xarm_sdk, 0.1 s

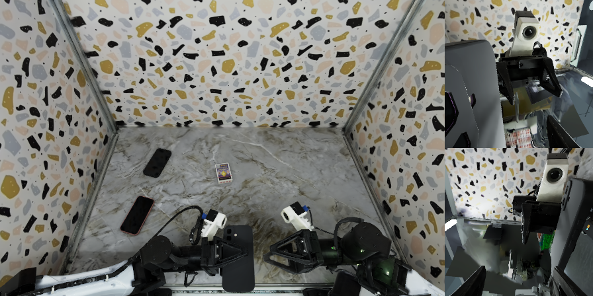R 40 -58 326, -4 100 4, 6 4 -100, 72. L 48 5 287, -1 -98 19, -5 19 98, 58. Camera -138 62 889, 65 -1 -76, 0 -100 1
right.set_servo_cartesian([40.4, -57.9, 326.3, -87.7, -3.6, 2.1])
right.set_gripper_position(655)
left.set_servo_cartesian([48.2, 4.9, 286.9, 79.3, -2.8, -0.1])
left.set_gripper_position(527)

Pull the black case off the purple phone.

right.set_servo_cartesian([43.6, -54.9, 283.8, -95.9, 1.7, 1.7])
right.set_gripper_position(647)
left.set_servo_cartesian([48.4, 3.9, 283.8, 79.9, -2.4, 0.0])
left.set_gripper_position(526)
